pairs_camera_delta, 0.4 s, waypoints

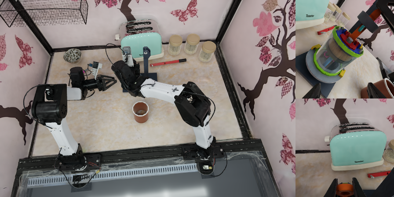R -92 -196 871, -3 -74 67, 100 -4 0, 23. L -191 -101 950, 93 -23 29, 35 32 -88, 65. Camera 915, -1 -45 -89

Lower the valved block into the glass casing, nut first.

R: position x=-1 y=+11 z=+21 rotation rx=+0.0 ry=+0.0 rz=-0.1 grip=-23 | L: position x=+0 y=+0 z=-1 rotation rx=+0.1 ry=-0.1 rz=-0.1 grip=+1
